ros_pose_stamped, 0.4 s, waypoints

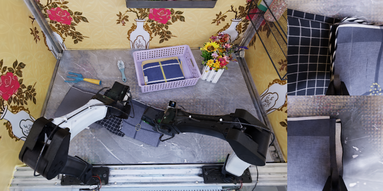R 213 -49 37, 35 -6 -94, -34 -94 -6, 9. L 283 144 59, 31 -18 -93, -34 -94 7, 9. Camera -86 44 839, 51 0 -86, -1 -100 -1
right_pose: {position: {x: 0.2127, y: -0.0493, z: 0.0366}, orientation: {x: 0.968, y: -0.177, z: 0.178, w: 0.000}}
right_gripper: {position: 0.0088}
left_pose: {position: {x: 0.2830, y: 0.1445, z: 0.0587}, orientation: {x: 0.970, y: -0.161, z: 0.171, w: 0.067}}
left_gripper: {position: 0.0086}

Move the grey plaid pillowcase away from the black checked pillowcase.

right_pose: {position: {x: 0.2148, y: -0.0407, z: 0.0628}, orientation: {x: 0.967, y: -0.178, z: 0.179, w: -0.015}}
right_gripper: {position: 0.0000}
left_pose: {position: {x: 0.2757, y: 0.1404, z: 0.0841}, orientation: {x: 0.970, y: -0.160, z: 0.165, w: 0.073}}
left_gripper: {position: 0.0000}
